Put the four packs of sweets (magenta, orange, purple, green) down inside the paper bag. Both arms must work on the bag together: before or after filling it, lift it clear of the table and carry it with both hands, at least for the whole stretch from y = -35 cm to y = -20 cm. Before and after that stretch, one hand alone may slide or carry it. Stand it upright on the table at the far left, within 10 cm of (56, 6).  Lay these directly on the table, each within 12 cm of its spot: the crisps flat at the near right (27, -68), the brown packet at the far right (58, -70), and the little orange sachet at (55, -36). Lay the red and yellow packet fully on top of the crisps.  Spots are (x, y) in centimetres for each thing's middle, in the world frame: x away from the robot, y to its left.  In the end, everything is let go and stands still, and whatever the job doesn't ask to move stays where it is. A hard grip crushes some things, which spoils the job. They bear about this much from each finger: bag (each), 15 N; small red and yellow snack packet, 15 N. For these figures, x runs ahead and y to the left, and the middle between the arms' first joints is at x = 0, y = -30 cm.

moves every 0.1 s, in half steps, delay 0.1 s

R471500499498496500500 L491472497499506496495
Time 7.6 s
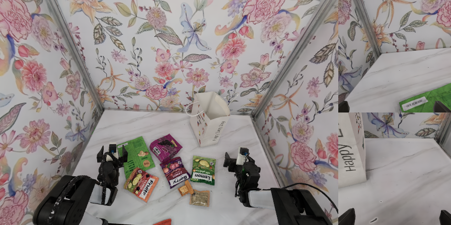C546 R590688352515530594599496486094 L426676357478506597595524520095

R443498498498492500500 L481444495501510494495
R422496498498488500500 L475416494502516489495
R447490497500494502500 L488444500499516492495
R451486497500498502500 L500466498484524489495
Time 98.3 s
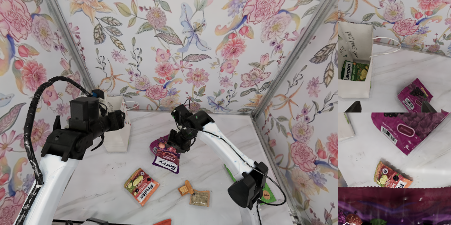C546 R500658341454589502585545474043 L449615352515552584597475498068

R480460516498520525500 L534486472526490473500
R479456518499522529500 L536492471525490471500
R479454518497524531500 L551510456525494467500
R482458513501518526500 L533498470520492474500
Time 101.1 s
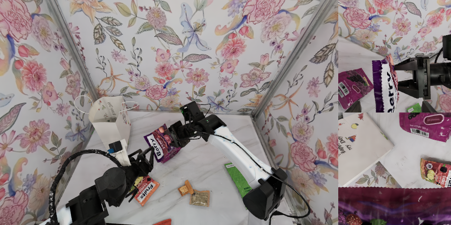C546 R495645348430569518545562436043 L478629325539515591573435479068

R498490502
hold
R500504500
R500504500
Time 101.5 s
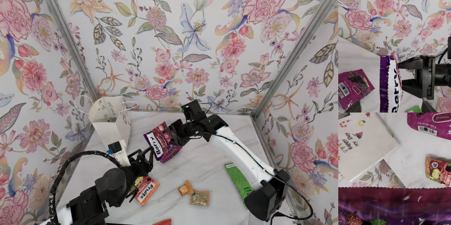C546 R495643349429567520544564437043 L477628325538514592573434480068

R500504500
R500504500
R500504500
R500504500
R500504500
R500504500
R500504500
L516514522
L527524540
L530520541
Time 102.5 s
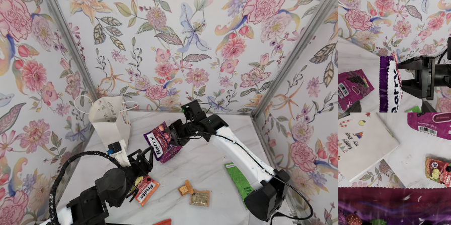C546 R495643349429567520544565437043 L478629327537513592572433480068

L532522543
L531512535
L524502532503504495500
L521498529503504495500
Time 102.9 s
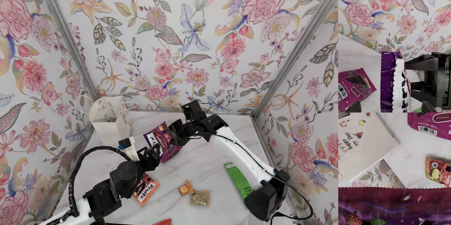C546 R495643349429567520544565437043 L483635333537517591574435482068

L516496522
L513494518
L511494516
L511494518
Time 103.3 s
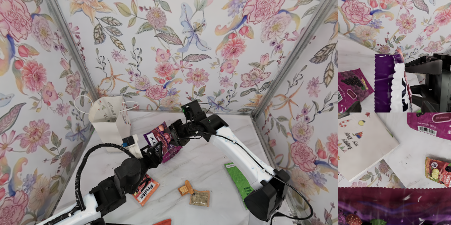C546 R495643348429568519544564437043 L485636336538517591573434482068

L512496520
L511496518
L509492517
L509490515
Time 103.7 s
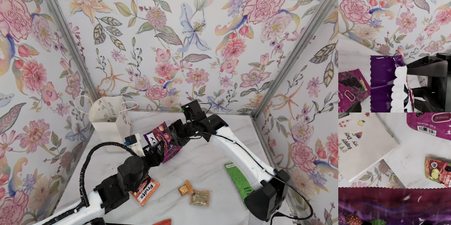C546 R495643348429568519544564437043 L487638338538517591573434482068

L504488513504500499495
L504488511504500499495
L501486508504502499495
L501486508504502499495
